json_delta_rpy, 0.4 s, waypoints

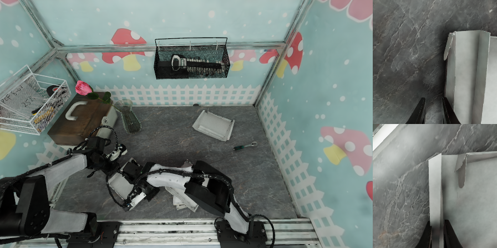R 148 112 22, -5 25 -97, 66 73 15, 14. L 273 279 25, 23 -17 -96, -59 -81 0, 18. Camera -53 -79 796, 62 0 -78, 0 -100 0

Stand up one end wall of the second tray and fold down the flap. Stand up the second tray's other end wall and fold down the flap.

{"right": {"position": {"x": 1.1, "y": 2.0, "z": 4.8}, "rotation": {"roll": 0.8, "pitch": -0.5, "yaw": -0.1}, "grip": 0.11}, "left": {"position": {"x": -5.0, "y": -5.3, "z": 16.3}, "rotation": {"roll": -0.5, "pitch": 0.4, "yaw": 0.2}}}
